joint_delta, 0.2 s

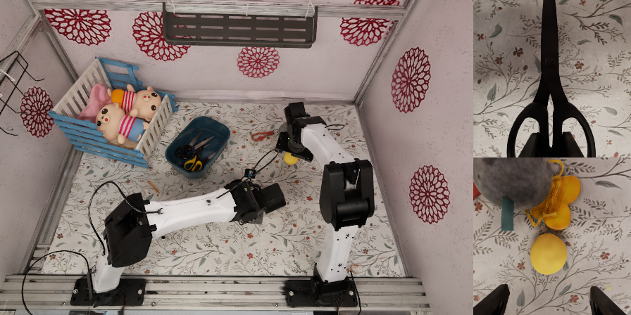R joints 9 115 90 -49 9 28, 444 -259 87, 30 -11 -95, -34 -94 0, 79. L joints -68 120 99 -59 -20 -58, 221 -82 99, 37 -3 -93, -14 -99 -2, 20. Camera -107 -39 918, 53 -2 -85, 0 -100 2

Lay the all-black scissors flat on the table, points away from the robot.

R500500500500500500499 L452534534455466397480
